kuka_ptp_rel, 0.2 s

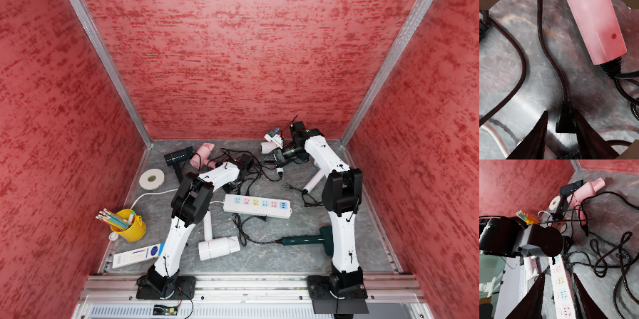R joints 11 134 124 -67 -61 -28, 450 -67 186, -6 87 -49, 70 -31 -64, 39. L joints -33 135 104 -53 -21 -74, 424 98 15, 27 26 -93, 66 -75 -1, 40. Camera -90 44 877, 62 0 -78, 0 -100 0

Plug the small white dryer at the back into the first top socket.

R: GRIP(38.7)
L: PTP_REL {A1 -0.04, A2 0.11, A3 0.18, A4 -0.07, A5 -0.03, A6 -0.04}
L: GRIP(41.6)
